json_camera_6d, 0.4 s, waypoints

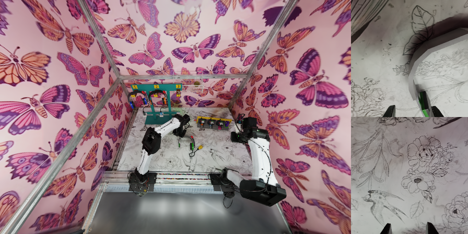R 422 157 707, 11 31 94, 99 9 -15, 33. L 35 172 878, 3 63 78, 91 30 -27, 33. Camera 872, -2 -63 -78
{"right": {"position": [0.422, 0.157, 0.707], "rotation": [0.128, -0.945, 0.301, 0.986, 0.087, -0.146], "gripper": 0.033}, "left": {"position": [0.035, 0.172, 0.878], "rotation": [0.404, -0.716, 0.569, 0.914, 0.299, -0.273], "gripper": 0.033}}

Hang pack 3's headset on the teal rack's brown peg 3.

{"right": {"position": [0.430, 0.160, 0.702], "rotation": [0.231, -0.947, 0.222, 0.964, 0.192, -0.184], "gripper": 0.034}, "left": {"position": [0.035, 0.172, 0.878], "rotation": [0.404, -0.716, 0.569, 0.914, 0.299, -0.273], "gripper": 0.034}}
